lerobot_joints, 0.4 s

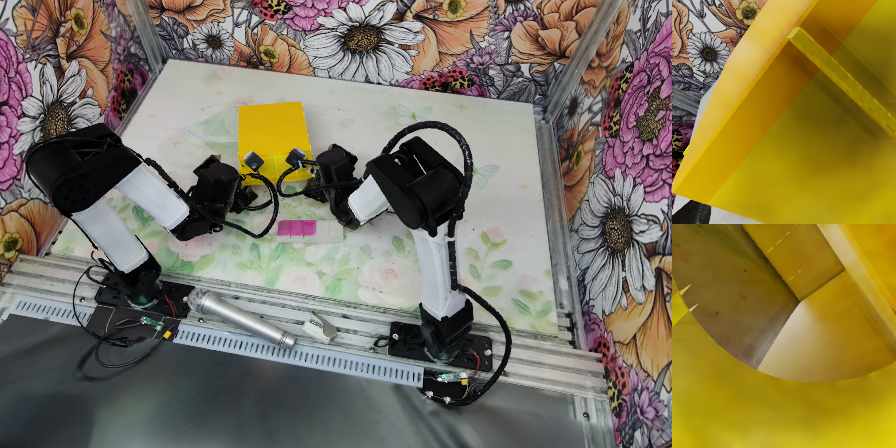R joints 45 115 47 43 17 -41, 382 3 49, 82 40 -41, 56 -45 70, 91. L joints -37 89 13 47 -40 27, 312 208 56, 92 12 -37, -18 -72 -67, 91. Camera -314 -138 852, 55 8 -83, 18 -98 2
{"right_j1.pos": 44.7, "right_j2.pos": 114.9, "right_j3.pos": 46.5, "right_j4.pos": 42.6, "right_j5.pos": 17.3, "right_j6.pos": -40.9, "right_grip.pos": 96, "left_j1.pos": -36.8, "left_j2.pos": 88.6, "left_j3.pos": 13.0, "left_j4.pos": 46.6, "left_j5.pos": -40.2, "left_j6.pos": 26.9, "left_grip.pos": 96}

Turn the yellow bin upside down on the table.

{"right_j1.pos": 45.6, "right_j2.pos": 111.5, "right_j3.pos": 53.4, "right_j4.pos": 20.1, "right_j5.pos": 11.2, "right_j6.pos": -35.3, "right_grip.pos": 96, "left_j1.pos": -38.3, "left_j2.pos": 84.7, "left_j3.pos": 17.2, "left_j4.pos": 28.0, "left_j5.pos": -38.4, "left_j6.pos": 17.2, "left_grip.pos": 97}
